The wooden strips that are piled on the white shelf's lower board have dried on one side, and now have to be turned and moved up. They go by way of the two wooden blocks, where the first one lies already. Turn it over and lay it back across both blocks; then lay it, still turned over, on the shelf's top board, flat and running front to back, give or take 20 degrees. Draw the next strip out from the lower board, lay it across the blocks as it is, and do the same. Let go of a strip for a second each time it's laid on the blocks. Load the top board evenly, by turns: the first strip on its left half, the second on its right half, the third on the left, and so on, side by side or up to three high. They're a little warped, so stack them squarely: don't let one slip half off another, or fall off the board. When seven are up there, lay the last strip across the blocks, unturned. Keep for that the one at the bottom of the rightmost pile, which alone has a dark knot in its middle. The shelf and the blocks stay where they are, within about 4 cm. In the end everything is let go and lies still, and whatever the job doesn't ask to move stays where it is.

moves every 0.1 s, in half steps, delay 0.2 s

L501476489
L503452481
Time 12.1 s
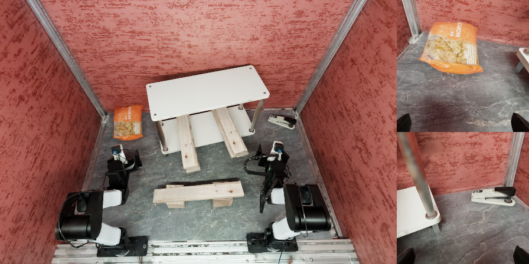C556 R581715376517516597598506482094 L411723372486533594598491518094

L525426462499512504500
L546416448496524507500
L569454447484536510500
L584496451477546514500
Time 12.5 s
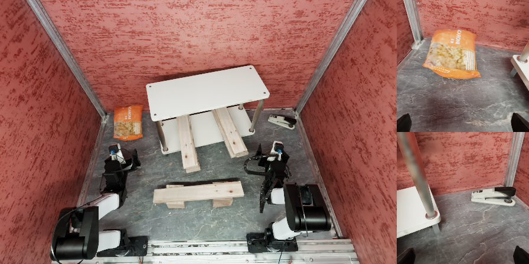C556 R581715376517516597598506482094 L413711368489529595599491514094

L567524470476536512500
L568524469477538514500
L574508468483540515500
L562490475492534510500
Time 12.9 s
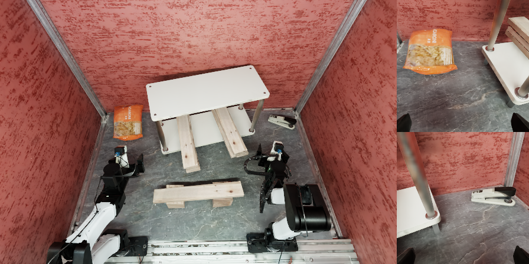C556 R581715376517516597598506482094 L423711362504537593600496498094

L566482476495538512500
L571486473493540512500
L560484478495534512500
L568482474495538512500
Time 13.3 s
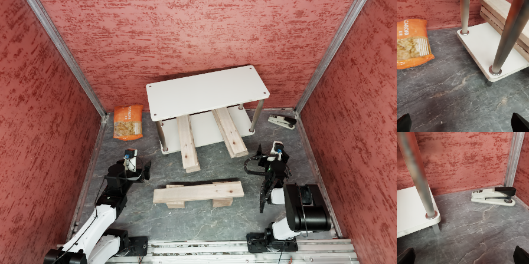C556 R581715376517516597598506482094 L435713356520545587597501477094

L569484471493540512500
L558482476496534509500
L565482472494538510500
L570484469494540510500
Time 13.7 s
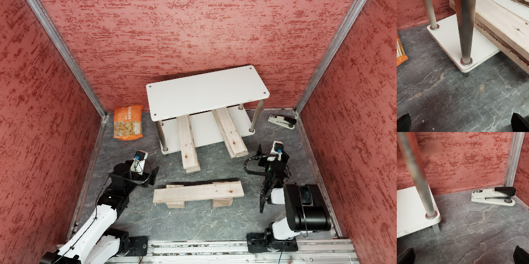C556 R581715376517516597598506482094 L445713352534551579591504459094

L560482476496534509500
L565486472494538510500
L570492469491540513500
L557490474494534510500
